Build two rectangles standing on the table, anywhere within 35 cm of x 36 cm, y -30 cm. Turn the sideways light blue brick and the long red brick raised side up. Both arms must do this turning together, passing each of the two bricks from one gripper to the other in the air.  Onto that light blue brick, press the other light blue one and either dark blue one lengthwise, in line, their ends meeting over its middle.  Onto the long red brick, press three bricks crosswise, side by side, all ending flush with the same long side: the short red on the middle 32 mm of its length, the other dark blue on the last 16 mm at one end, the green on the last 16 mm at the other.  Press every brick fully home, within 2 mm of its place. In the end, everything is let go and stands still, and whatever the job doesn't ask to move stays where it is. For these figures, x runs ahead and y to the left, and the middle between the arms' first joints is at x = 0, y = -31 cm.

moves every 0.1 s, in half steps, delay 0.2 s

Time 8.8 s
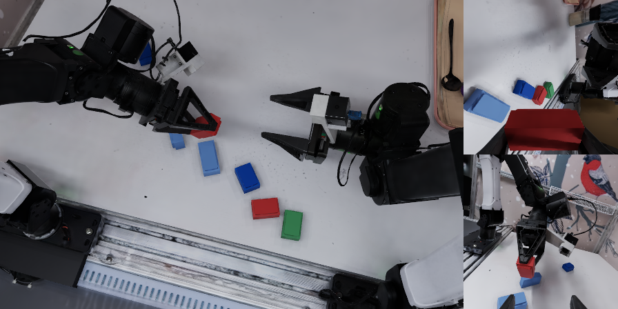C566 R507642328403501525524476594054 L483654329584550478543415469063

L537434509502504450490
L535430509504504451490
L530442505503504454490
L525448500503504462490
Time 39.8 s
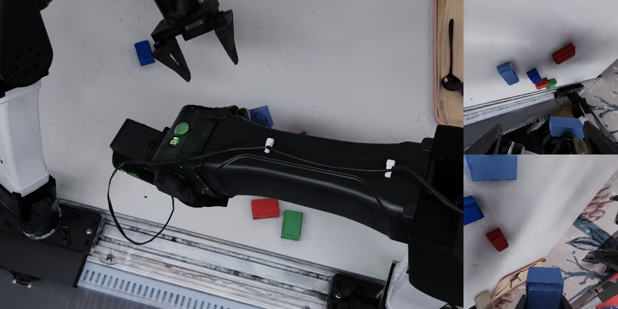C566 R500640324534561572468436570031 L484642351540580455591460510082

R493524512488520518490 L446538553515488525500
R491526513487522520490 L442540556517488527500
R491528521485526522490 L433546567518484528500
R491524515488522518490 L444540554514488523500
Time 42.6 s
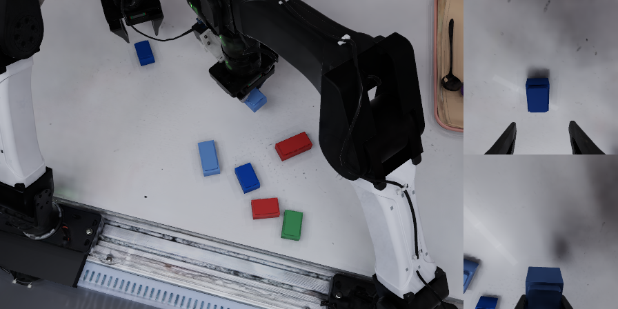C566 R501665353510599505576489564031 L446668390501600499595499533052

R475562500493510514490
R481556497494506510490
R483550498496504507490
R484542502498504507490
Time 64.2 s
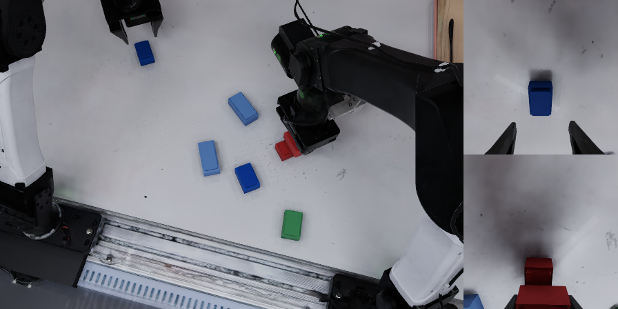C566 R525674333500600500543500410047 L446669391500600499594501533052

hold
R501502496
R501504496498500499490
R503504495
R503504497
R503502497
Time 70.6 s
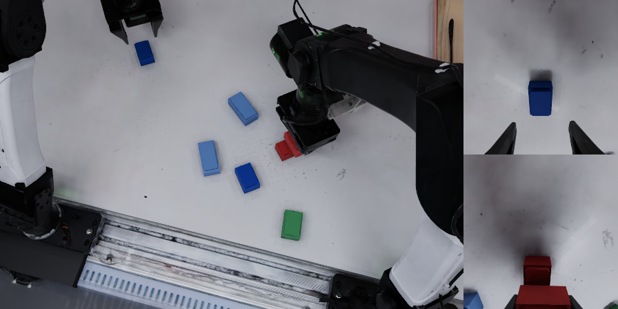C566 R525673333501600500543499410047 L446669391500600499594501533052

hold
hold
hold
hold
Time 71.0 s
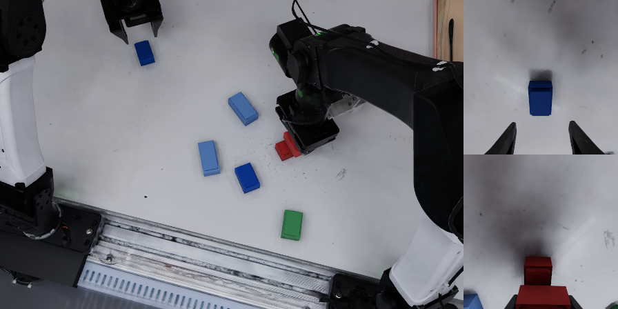C566 R524674333501600499543499410047 L446669391500600499594501533052

R501508498498500499490
R503516495495500497490
R503516495
R503516495495500497490
R503514495
R502520493495500497490
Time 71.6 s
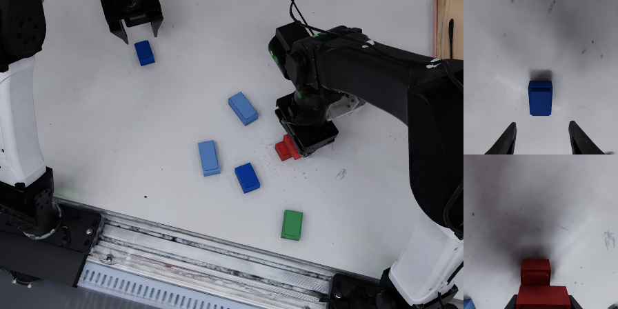C566 R525675332501600497543497410047 L446669391500600499594501533052

R504526491493500496490
R504528491493500496490
R504526491493500496490
R504524491495500497490
R504520491495500497490
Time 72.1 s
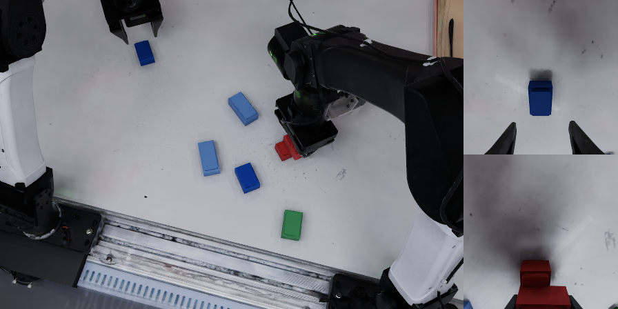C566 R525676332502600496543495410047 L446669391500600499594501533052

R504520491495500497490
R504520491
R504520491
R504520491
R504520491
R504520491
R506520492
R506520492
R504520491
R504520491
R504520493502500500490
R504520493509500504490
R506526490509500504490
R506528490506500500490
R504528491
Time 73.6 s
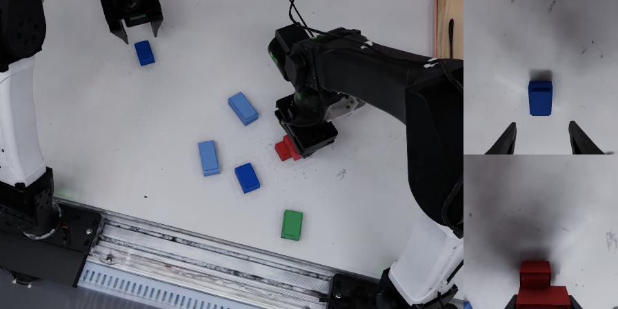C566 R525676332501600498543498410047 L446669391500600499594501533052

R505528488
R508526490
R508526490
R508526490
R508526490
R508526490
R508526490
R508526490
R508526490
R508526490
R508526490
R508526490
R508526490
R508526490
R503512495498500499490
R500498500500500500490
R500498500500500500518
R499498502500500500518
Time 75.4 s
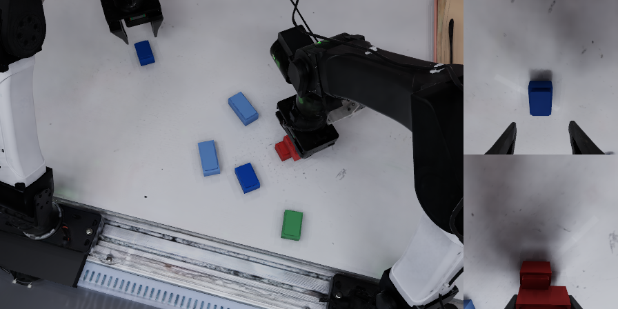C566 R525676332500600500543500410047 L446669391500600499594501533052

R499498502502500500513
R497492505
R498486507
R498488507
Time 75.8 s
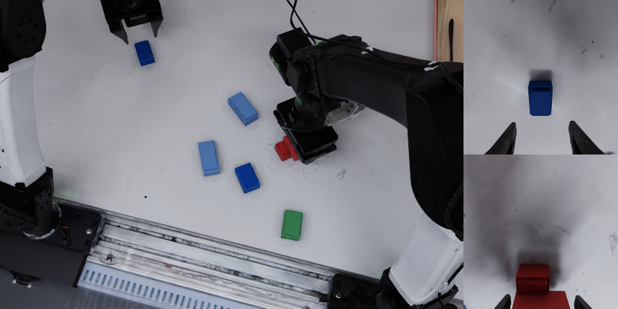C566 R525678332501600498543498410063 L446669391500600499594501533052

R498458507
R498430507
R475408492504502501505
R452400473502502501505
R435428449
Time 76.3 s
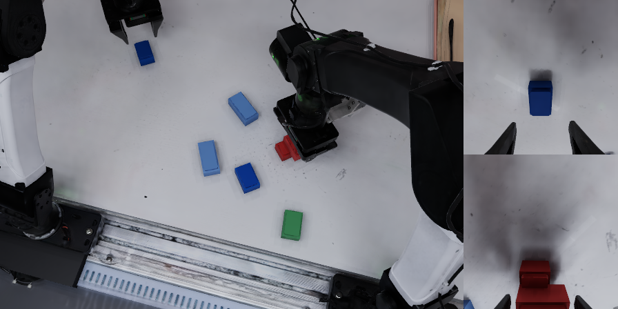C566 R524674333500600499543499410064 L446669391500600499594501533052

R432460435495506497500
R440482437493510498500
R445490448495514497500
R451492461498514499500
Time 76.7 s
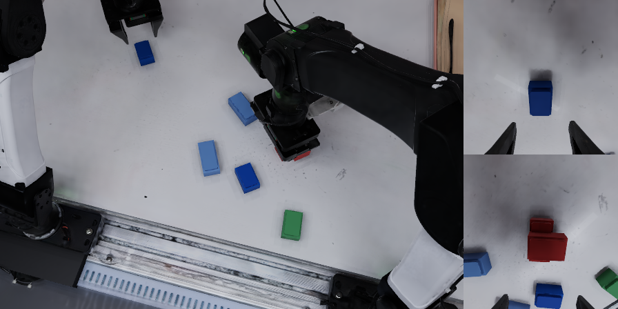C566 R513665327500600500545500411067 L446669391500600499594501533052

R455494468500512500500
R462498475500510498500
R470502479498510499500
R482502488498508499500
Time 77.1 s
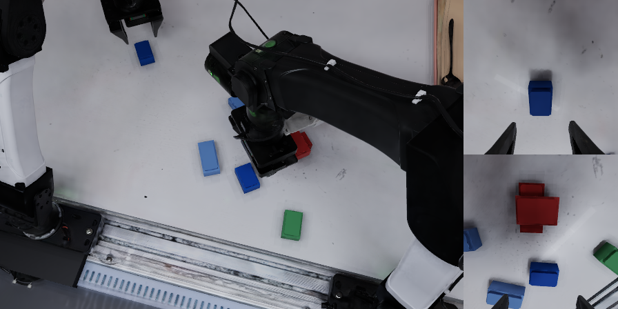C566 R505664320500600499543499410067 L446669391500600499594501533052

R490508492498508499500
R495512495
R493518496
R492522494
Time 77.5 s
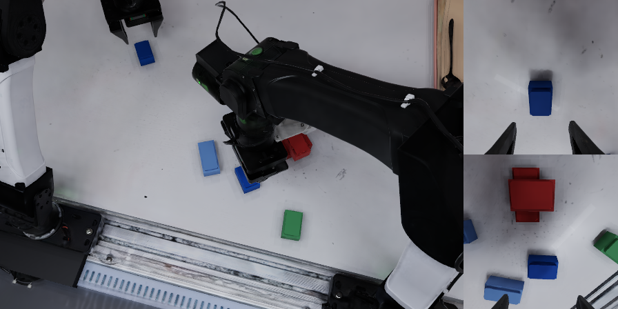C566 R502665318501600499540499408067 L446669391500600499594501533052

R494524491
R498528490
R499524490
R501518489
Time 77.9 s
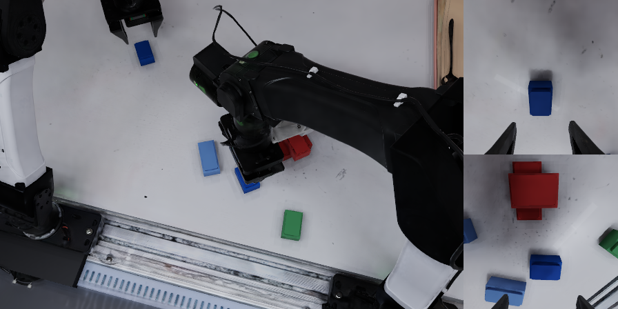C566 R501666319500600500539500408067 L446669391500600499594501533052

R502512491
R501510489
R501510489
R501510489
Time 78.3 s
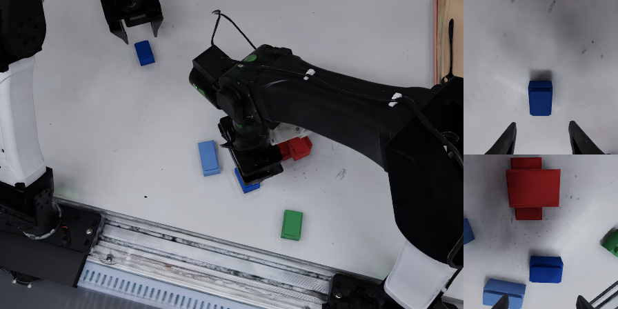C566 R500668319500600500539500408067 L446669391500600499594501533052

R504510491
R503508495
R501504498
hold
hold
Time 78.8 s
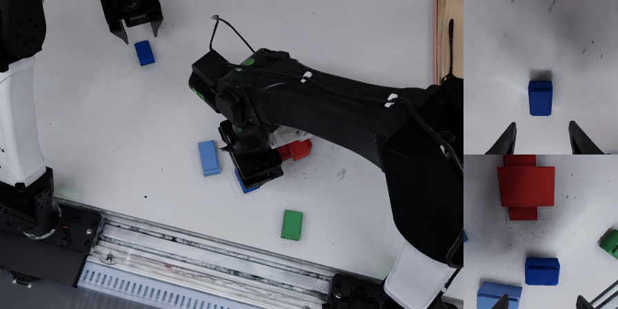C566 R501669318501600499539498408067 L446669391500600499594501533052

hold
R498522499
R495544497500502500500
R495560497
R494562501
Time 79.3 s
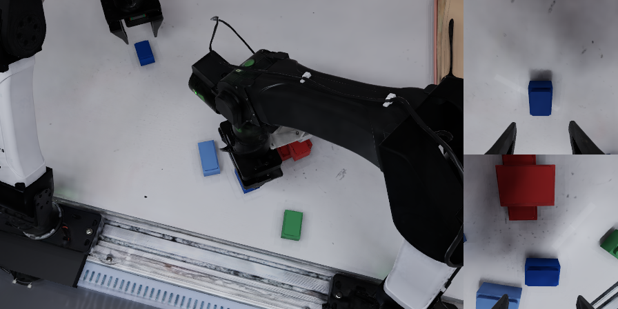C566 R501670317501600498539498408067 L446669391500600499594501533052

R491546506
R490532509505500505500
R490516509505500505500
R492506508
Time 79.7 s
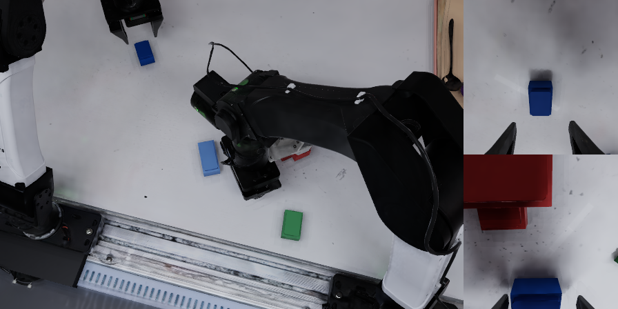C566 R501680316503600497538496408067 L446669391500600499594501533052

R495502505
hold
hold
hold
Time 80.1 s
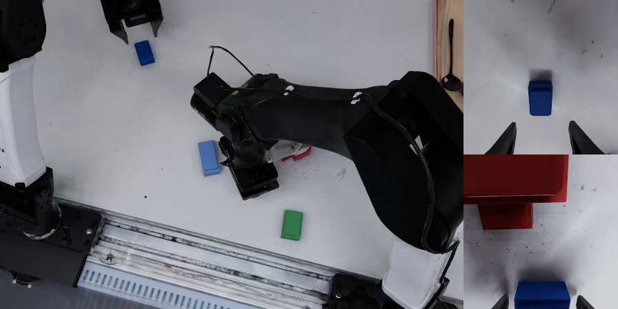C566 R500681317501600498538498407067 L446669391500600499594501533052

hold
hold
R502500500500500498466
R502500500500500498466
R502500500500500498482
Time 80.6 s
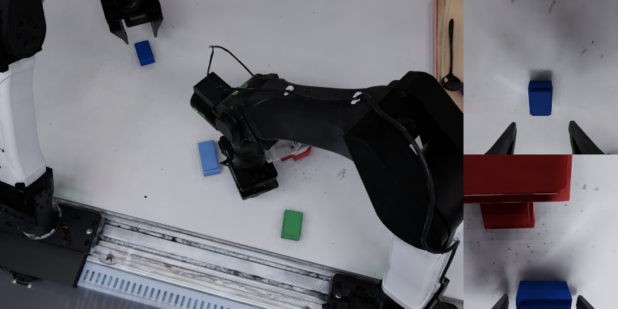C566 R500681317501600499538498407059 L446669391500600499594501533052

R502500500500500500487
R500500500500500500487
R502500500500500500487
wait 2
R502474500
R500448500
R505412503
R503376514
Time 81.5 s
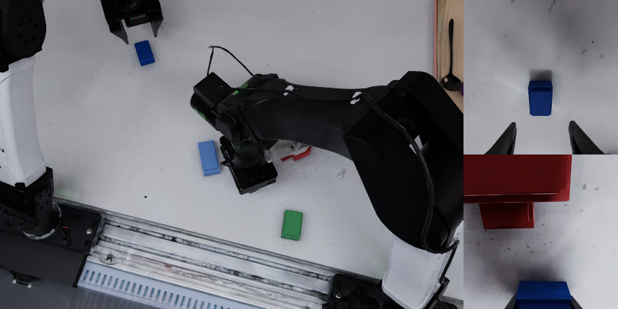C566 R500681317502600498538497407047 L446669391500600499594501533052

R524384535510496508490
R545410546512494507490
R561444546510492506490
R557472543509490504490
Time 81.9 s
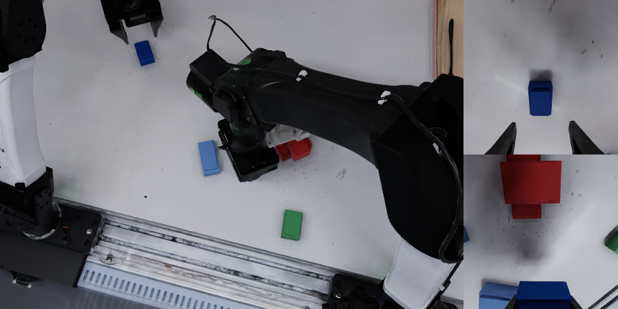C566 R500670319501600499538499408047 L446669391500600499594501533052

R541486537509488504490
R533494533512488505490
R524494531512490505490
R518492530512492507490
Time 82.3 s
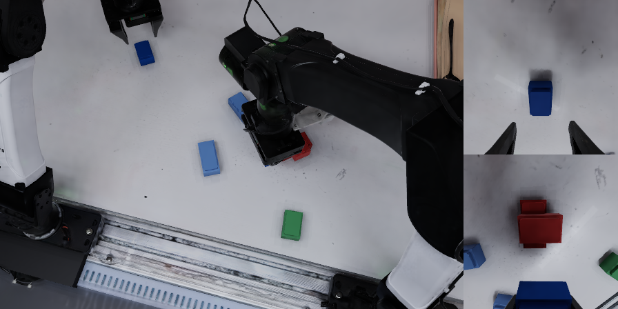C566 R510667325500600500539500408047 L446669391500600499594501533052

R509486529514492507490
R506488523512494507490
R505492519512496505490
R505494519510498506490
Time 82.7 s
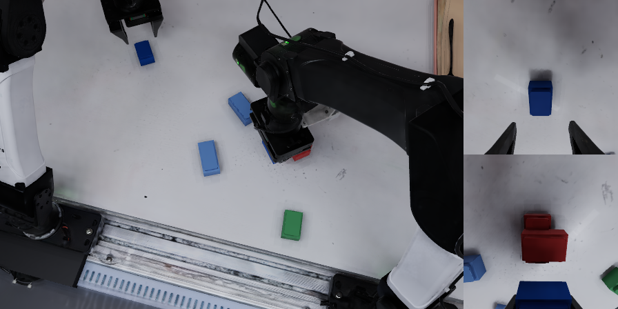C566 R513669327499600501542501409047 L446669391500600499594501533052

R505498519510498506490
R503496518510498506490
R502494516510498506490
R500490515509498504490
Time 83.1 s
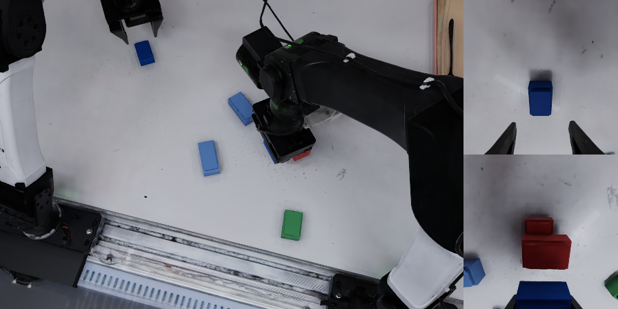C566 R514670328499600501542502409047 L446669391500600499594501533052

R500486516509498504490
R500484515507498504490
R500484515507498504490
R500484515507498504490
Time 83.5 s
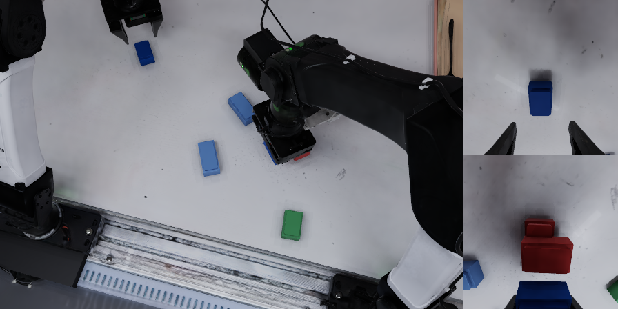C566 R514671328498600502543502410047 L446669391500600499594501533052

R500484515507500504490
R499486511507500504490
R498488509505500503490
R497492505
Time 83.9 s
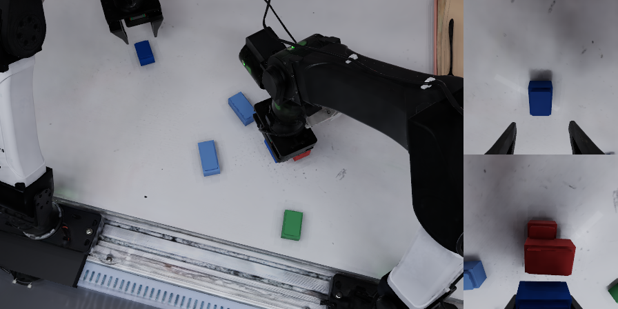C566 R514671329498600503543504410047 L446669391500600499594501533052

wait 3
R502506500
R504510499497502497490
R505516497497502495490
R507522496494502493490
R509528494492502494490
R509528494492502494490
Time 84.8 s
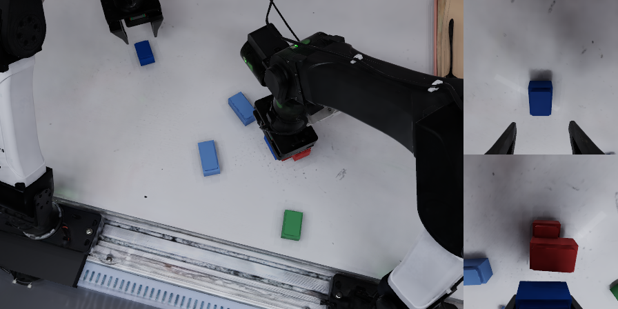C566 R514670329497600505543506410047 L446669391500600499594501533052

R509526494492502494490
R507522494495502495490
R507520494495502495490
R507520494495502495490
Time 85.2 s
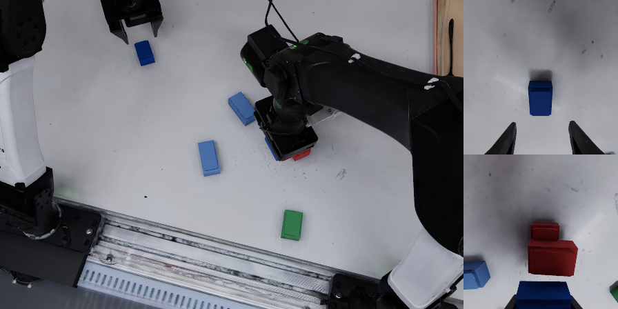C566 R514671329498600504543505410047 L446669391500600499594501533052

R507520494495502495490
R507518494495502495490
R505512495
R503508495
R503504495
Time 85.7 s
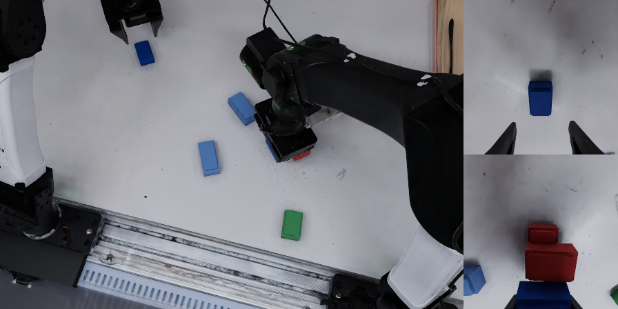C566 R515672329499600503543503410047 L446669391500600499594501533052

R501504496
hold
hold
hold
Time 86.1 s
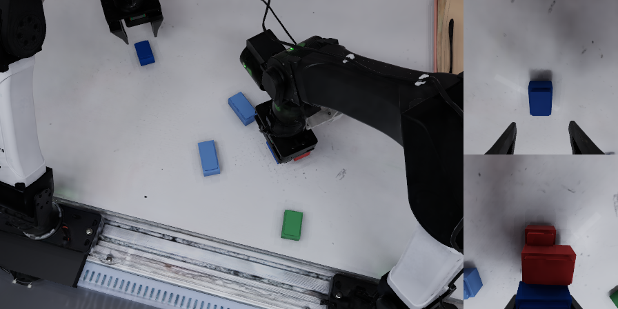C566 R515673329500600502542502409047 L446669391500600499594501533052

R504502501
R509504502
R509504502
R505502503
hold
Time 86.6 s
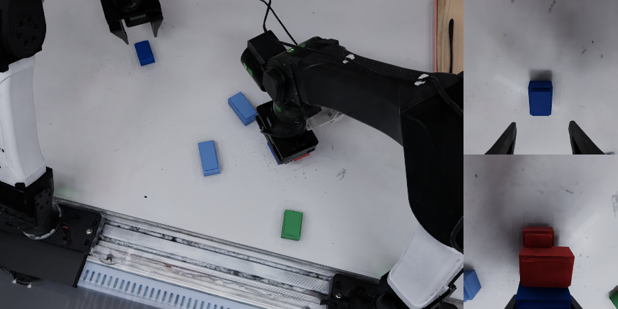C566 R516674329500600502542501409047 L446669391500600499594501533052

hold
hold
R500502502498498500490
R500504502
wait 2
R499496502
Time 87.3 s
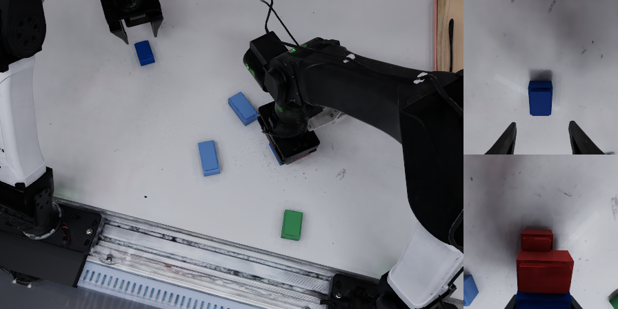C566 R516674329500600501541501409047 L446669391500600499594501533052

R499496502
R498496500
R496496501
R496496501
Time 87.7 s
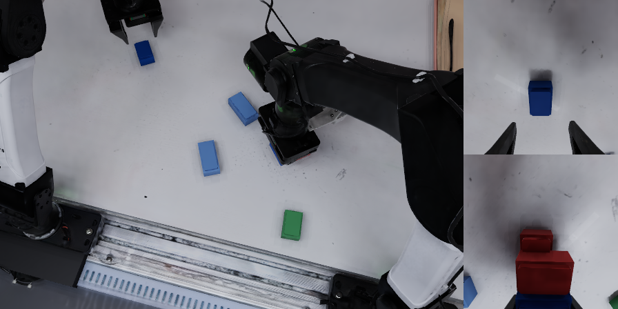C566 R517675329501600501542500409047 L446669391500600499594501533052

R496498501
R496498501
R496498501
R496498501
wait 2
R499492504
R502488508504500501490
R502488508
R505490503
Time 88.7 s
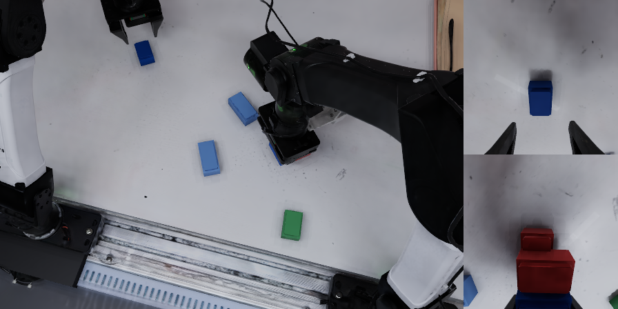C566 R516674329500600501542501409047 L446669391500600499594501533052

R503490503
R503490503
R503490503
R503490503
R503492503
R503492503
R502492501
R502494501
hold
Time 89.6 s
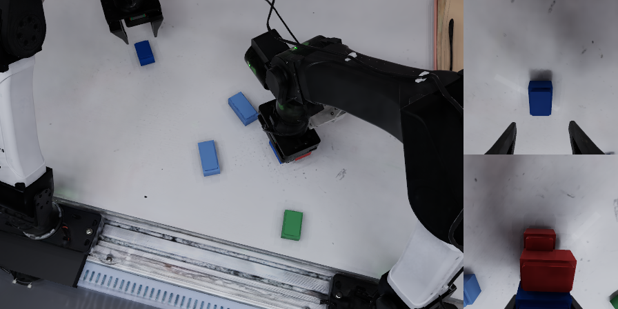C566 R516674329500600501542501409047 L446669391500600499594501533052

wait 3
R501510498498500499490
R503516495495500497490
R503520495493500496490
R504526493493500496490
R506530492490500494490
R506534490490500494490
R506536490488500493490
